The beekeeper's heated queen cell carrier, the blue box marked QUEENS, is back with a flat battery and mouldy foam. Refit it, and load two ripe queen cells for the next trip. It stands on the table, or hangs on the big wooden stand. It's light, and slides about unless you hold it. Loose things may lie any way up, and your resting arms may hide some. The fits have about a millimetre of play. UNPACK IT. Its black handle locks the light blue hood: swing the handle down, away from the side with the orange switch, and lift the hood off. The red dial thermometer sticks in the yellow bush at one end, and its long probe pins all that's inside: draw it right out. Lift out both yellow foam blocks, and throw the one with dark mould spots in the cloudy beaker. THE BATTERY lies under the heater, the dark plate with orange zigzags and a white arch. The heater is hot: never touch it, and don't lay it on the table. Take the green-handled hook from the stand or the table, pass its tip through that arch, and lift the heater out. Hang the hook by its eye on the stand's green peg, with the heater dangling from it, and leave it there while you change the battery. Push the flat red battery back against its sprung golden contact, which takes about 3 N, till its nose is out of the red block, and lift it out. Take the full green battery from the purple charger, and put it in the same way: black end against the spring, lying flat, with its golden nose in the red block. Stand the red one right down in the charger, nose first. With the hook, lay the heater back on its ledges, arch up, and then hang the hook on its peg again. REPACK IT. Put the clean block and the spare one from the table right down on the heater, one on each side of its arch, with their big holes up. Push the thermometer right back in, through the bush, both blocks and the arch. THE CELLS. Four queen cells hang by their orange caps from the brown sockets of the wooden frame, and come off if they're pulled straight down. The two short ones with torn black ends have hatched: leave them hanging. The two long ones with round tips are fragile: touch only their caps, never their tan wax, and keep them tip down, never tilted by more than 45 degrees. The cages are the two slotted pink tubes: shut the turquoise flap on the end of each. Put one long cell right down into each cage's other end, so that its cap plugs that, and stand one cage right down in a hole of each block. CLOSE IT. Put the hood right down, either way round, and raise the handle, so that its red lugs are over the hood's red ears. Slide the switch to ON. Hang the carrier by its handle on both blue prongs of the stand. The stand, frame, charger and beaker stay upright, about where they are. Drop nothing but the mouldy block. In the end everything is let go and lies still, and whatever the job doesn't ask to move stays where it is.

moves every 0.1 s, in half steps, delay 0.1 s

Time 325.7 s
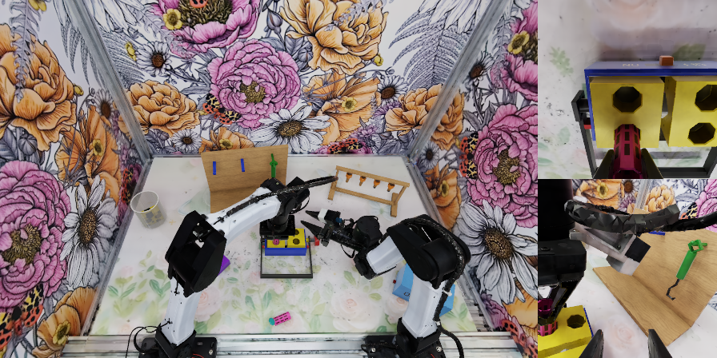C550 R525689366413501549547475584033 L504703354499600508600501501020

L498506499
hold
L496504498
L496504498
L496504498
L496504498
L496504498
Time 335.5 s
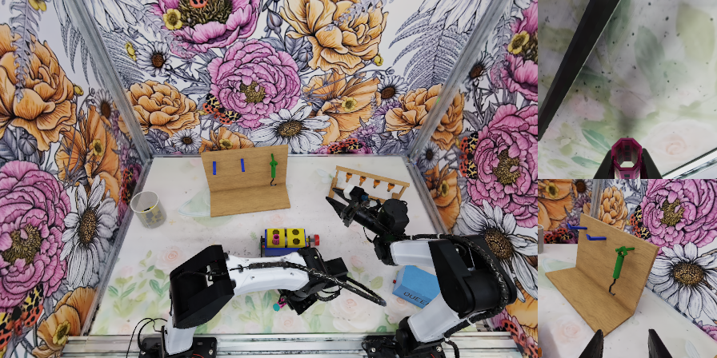C550 R544674377425501567564475572033 L513712313486598514561519423019

L526440564552470463490
L527438562552472463490
L527438562552472463490
L527436562553472461490
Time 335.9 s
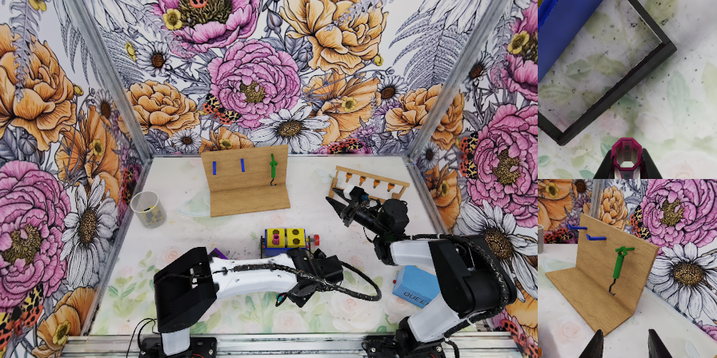C550 R544674377425501567564475572033 L514708320495594533574525437019

L528432565553472459490
L528428565555470460490
L528426565555470460490
L526424564555470460490
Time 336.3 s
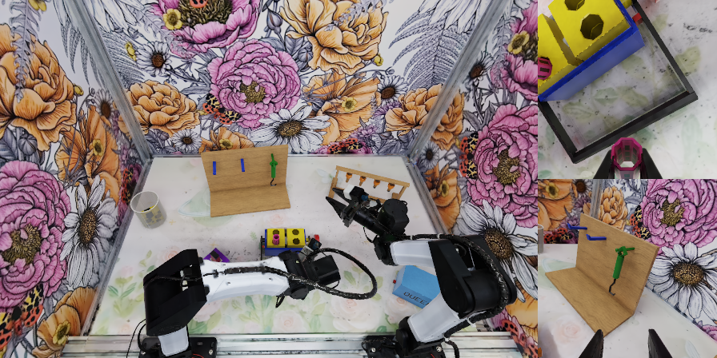C550 R544674377425501567564475572033 L515704328501586551584527453019

L524422561555470460490
L524420559556472459490
L524416561557470457490
L521414562557470457490
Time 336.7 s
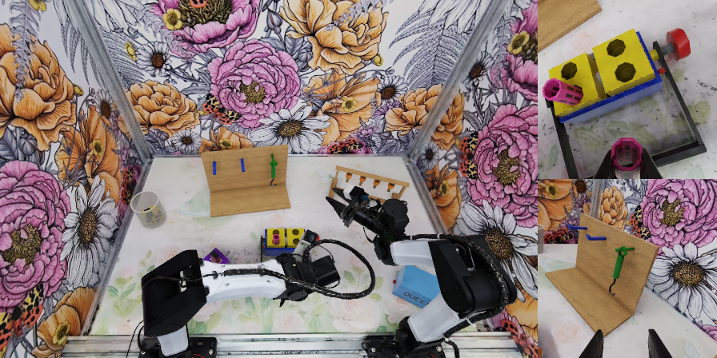C550 R544674377425501567564475572033 L516700336503573569593524471019

L522412560555470456490
L520412559555468456490
L518420554554470458490
L518430549550472462490
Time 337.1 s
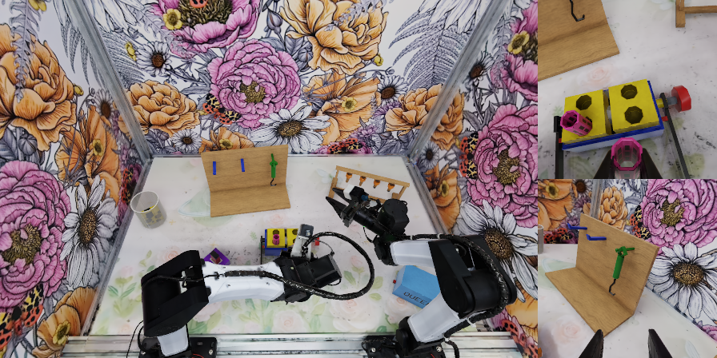C550 R544674377425501567564475572033 L519693343504555583598513487019

L513446537539478470490
L509462527528484480490
L502472519520488486490
L500482513516490490490
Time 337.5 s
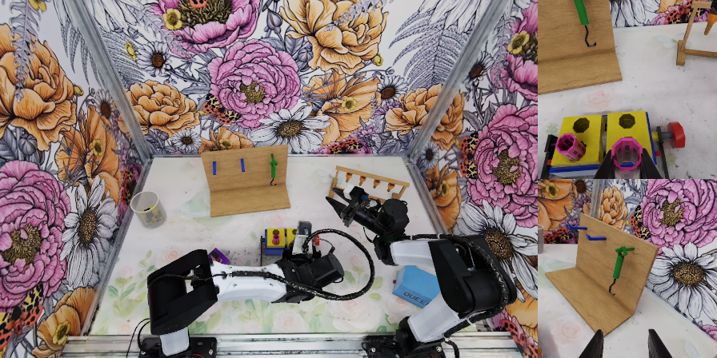C550 R544674377425501567564475572033 L520690348502543590600503496019

L499488511512490493490
L499490511512492495490
L499490511512492495490
L499488511512494495490
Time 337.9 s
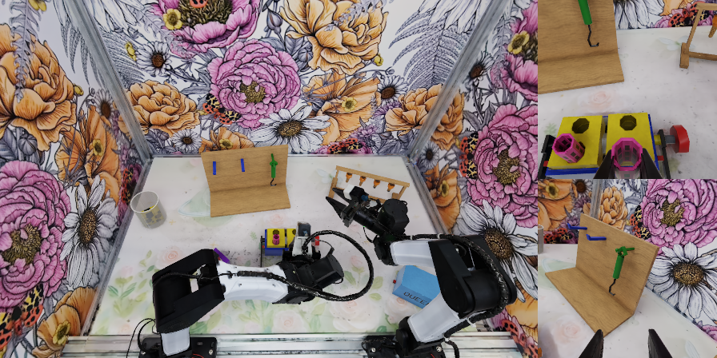C550 R544674377425501567564475572033 L520692349500541591600503498019

L500482509510494494490
L501476507510494494490
L504474506510494494490
L504474506510496494490
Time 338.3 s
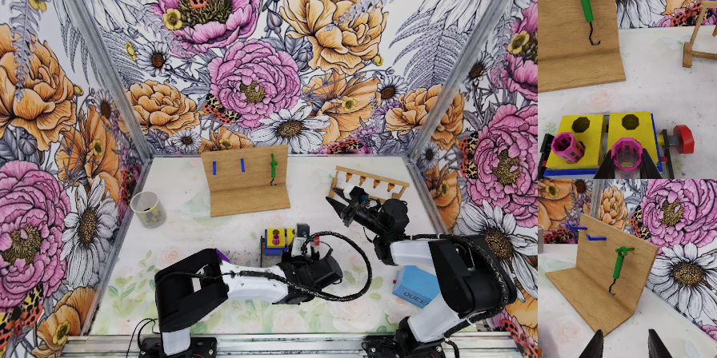C550 R544674377425501567564475572033 L519694349500540592600503499019

L504474506509496495490
L504476504509496495490
L503480504506498496490
L505484503
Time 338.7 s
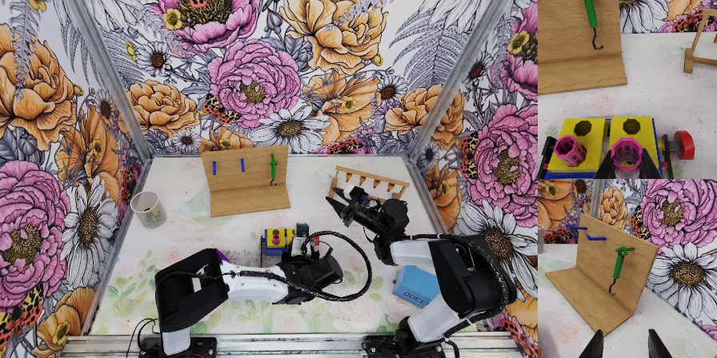C550 R544674377425501567564475572033 L519693350498538593600502501019

L506486501
L506490501
L505492498
L503494499
